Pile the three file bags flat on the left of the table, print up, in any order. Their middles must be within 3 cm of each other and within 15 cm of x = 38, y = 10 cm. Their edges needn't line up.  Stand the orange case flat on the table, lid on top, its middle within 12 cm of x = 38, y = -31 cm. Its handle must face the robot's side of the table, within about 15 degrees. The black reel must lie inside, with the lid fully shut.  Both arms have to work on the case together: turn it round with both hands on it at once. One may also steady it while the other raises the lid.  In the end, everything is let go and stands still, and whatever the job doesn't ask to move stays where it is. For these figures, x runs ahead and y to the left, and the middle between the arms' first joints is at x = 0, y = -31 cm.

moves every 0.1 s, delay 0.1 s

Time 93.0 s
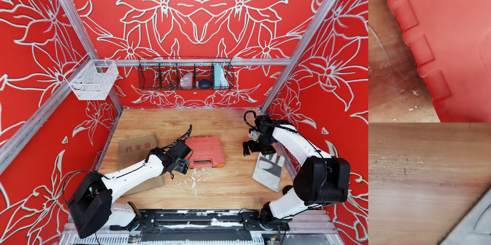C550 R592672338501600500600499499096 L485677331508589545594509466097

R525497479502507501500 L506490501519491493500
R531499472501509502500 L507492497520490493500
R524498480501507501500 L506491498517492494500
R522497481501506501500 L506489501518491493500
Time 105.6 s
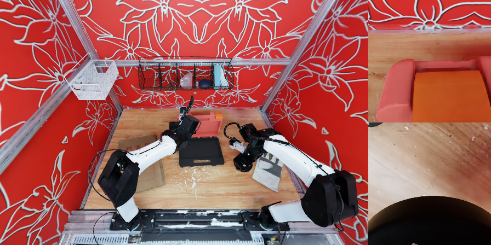C550 R572673327499600498582502557091 L492647379492546589600505506097

L502478489505499496500
L502480489505499496500
L501480488505499496500
L502480491504499496500
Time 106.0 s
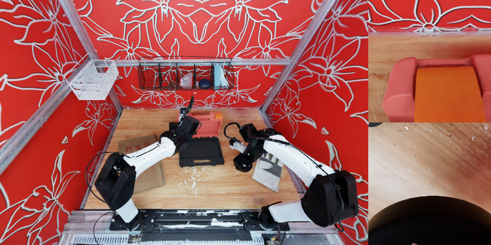C550 R572673327499600498582502557091 L492646376492545589600506506097

L502480494504499495500
L502480496504499495500
L502480497505499495500
L503480497505499496500
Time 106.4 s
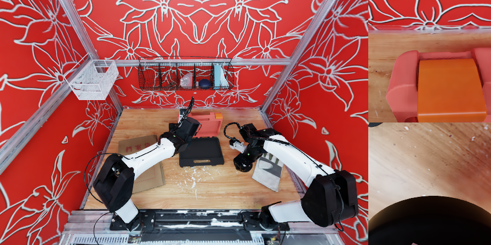C550 R572673327499600498582502557091 L492646375492545589600506506097

L503480497505499496500
L503482498504499496500
L502487500503499497500
L501492502502499498500
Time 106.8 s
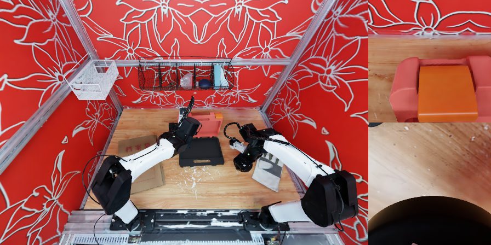C550 R572673327499600498582502557091 L492643374493543590600503507097

L501494502
L502495502
L502496501
L501498501
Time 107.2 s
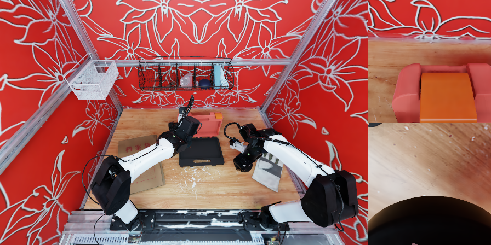C550 R572673327499600498582502557091 L492641375492542590600502508097

hold
hold
hold
R488501508501494499490 L496502499500507500500
R475502516502488499490 L493502498500512500500
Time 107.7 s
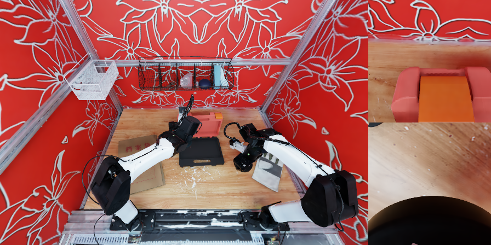C550 R571673328499600498582502558091 L492641375493542591600501507097

R468502520503485499490 L492503496500517500500
R465503522504483500490 L490503498501519500500
R465502524504483500490 L494503498501522500500
R467502523504483500490 L497505497501523500500
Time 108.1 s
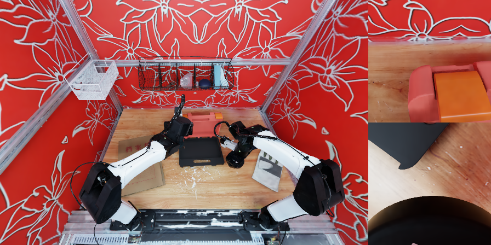C550 R560674334500600500571500570091 L487641374505542591600501494097

R465502523504482499490 L499504496501524500500
R465502523504481499490 L499504495501525500500
R467502522504482499490 L500504495502524500500
R467504522503481499490 L500505495502526500500
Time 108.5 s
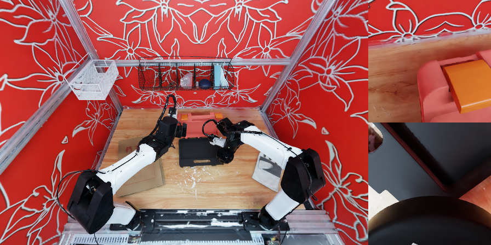C550 R548674342500600503557497582091 L482641373520542589597500478097

R467504522503481499490 L501505494502527500500
R469504521503482499490 L502505494502525499500
R471508521503484499490 L502505493502527499500
R472512523502487498490 L502506493502530499500
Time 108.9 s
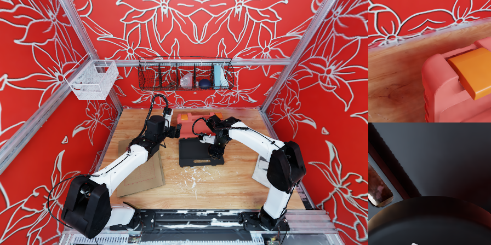C550 R538676349499600506542495591091 L479641374537541583592500460097

R479511519502491499490 L503506493502526499500
R481517520501494499490 L501509495503527499460
R483520521500497499490 L501513497502530499460
R487516518 L503514498502526499460
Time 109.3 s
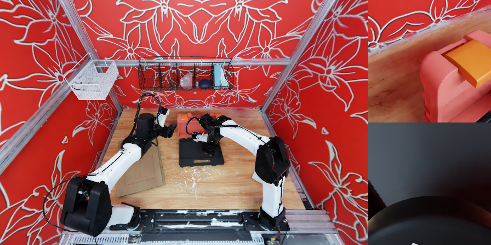C550 R531680357499600507536493593091 L475642374553540575582500442058

R491521512 L497518505502527498460
R495523506 L497516510504530496460
R496525505 L494518518505534495471
R497530504 L490522521505534495487
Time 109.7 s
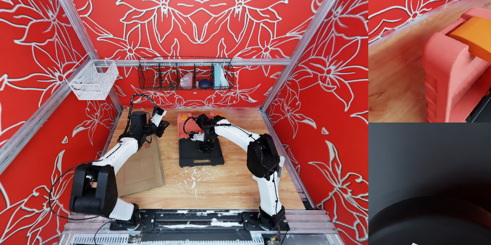C550 R528686361500600507536493593091 L470648381567539563569499427000

R498524501 L499516508504528495500
R500517499 L506515508503526495500
R500510498 L508515512503524495500
R500507498 L507514515502520495500
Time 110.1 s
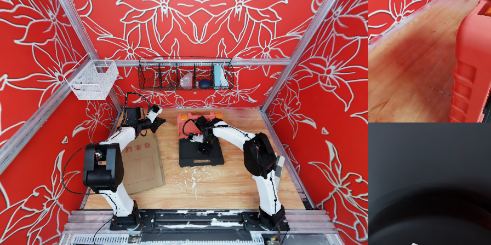C550 R528691362499600508536493593091 L468652389580535549552502415000

R501507496499498499514 L512518516499515495500
R502507496499498499507 L517517517497510496500
R502506496499498499506 L522514525498507496500
R501490496 L533512519497506496500
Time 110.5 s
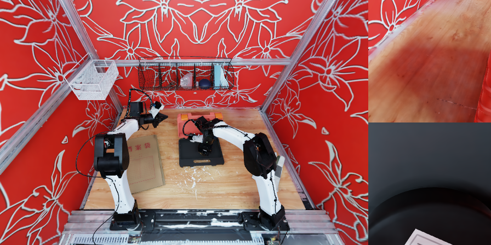C550 R528692361499600508535493593096 L471654399584533544545503411000

R500473496 L542513510496505496500
R500472498 L532511503496503497500
R508464493 L531510503497502498500
R517460485 L530509505
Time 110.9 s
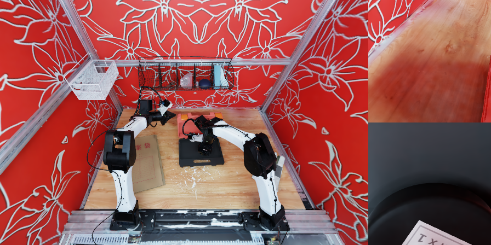C550 R528689361500600507534493594096 L484655400586533539541501409000

R519461484 L525510506
R526465480 L517512504
R534474477 L508512503
R542481473 L501512503
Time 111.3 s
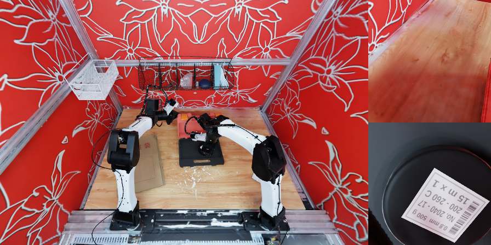C550 R533680355500600508533493594096 L490654401586533539541501409000

R532483482 L499512503
R529481485502501501500 L499512502
R531482484502502501500 L499512502
R538483479 L499510501
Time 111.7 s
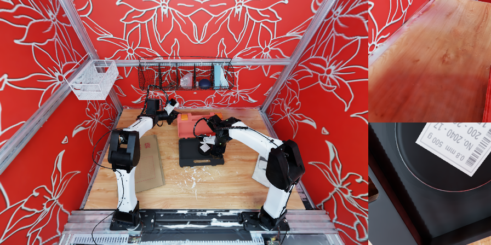C550 R544677348501600506534494594096 L490656402586533539542500409000

R530483486 L499506500
R531483490500506502500
R535486489498511502500 L500497498
R542488485496515501500 L501497498
